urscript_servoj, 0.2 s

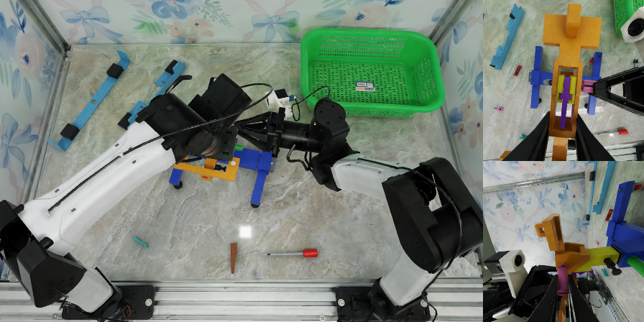R joints 26 105 49 56 -54 96, 346 9 209, 18 98 -1, -13 1 -99, 14. L joints -44 99 95 -66 -13 -31, 310 63 213, 39 -7 -92, -18 -98 -1, 33. Camera -2 0 844, 39 1 -92, 0 -100 -1
servoj([0.4454, 1.8396, 0.8499, 0.9762, -0.9492, 1.6744]) # right
rq_move(215) # right
servoj([-0.7633, 1.7200, 1.6615, -1.1591, -0.2337, -0.5372]) # left
rq_move(163) # left

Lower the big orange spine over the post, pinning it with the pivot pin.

servoj([0.4610, 1.8408, 0.8762, 0.9360, -0.9394, 1.4945]) # right
rq_move(255) # right
servoj([-0.7608, 1.7195, 1.6631, -1.1509, -0.2226, -0.5299]) # left
rq_move(255) # left
